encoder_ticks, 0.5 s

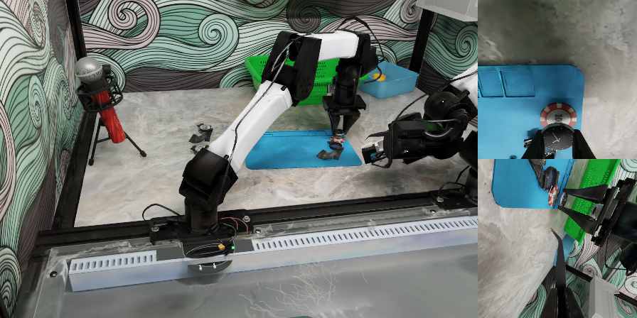R joints 88 68 22 -42 69 -20, 163 -170 95, 94 -1 -35, 34 30 89, 8. L joints -53 151 144 -79 -2 -48, 314 -107 36, 8 -3 -100, -10 -99 3, 27. Camera -662 364 557, 84 -17 -51, -18 -98 2
3051,2820,2298,1568,2829,1824,8,1441,3762,3685,1152,2024,1502,27

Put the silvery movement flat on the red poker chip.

3051,2820,2298,1568,2829,1824,0,1442,3776,3694,1155,2025,1498,22
